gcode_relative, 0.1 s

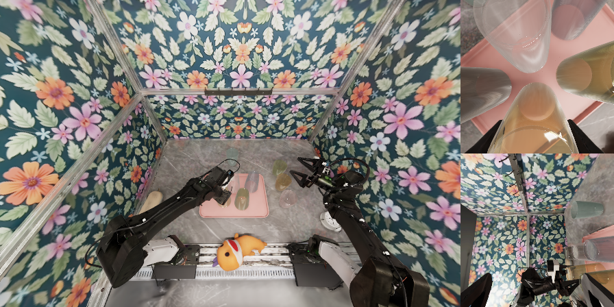R 297 -232 287, 66 76 -1, -3 1 -100, 93. L 249 101 128, 34 -28 -90, -65 -76 -1, 65. Camera -46 64 803, 63 0 -78, -1 -100 0

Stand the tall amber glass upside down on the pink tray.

T1 G91 G1 X-0.2 Y0.4 Z0.4 A0.0 B0.0 C0.0 S92.7
T2 G91 G1 X0.4 Y0.0 Z0.9 A0.0 B0.0 C0.0 S53.8
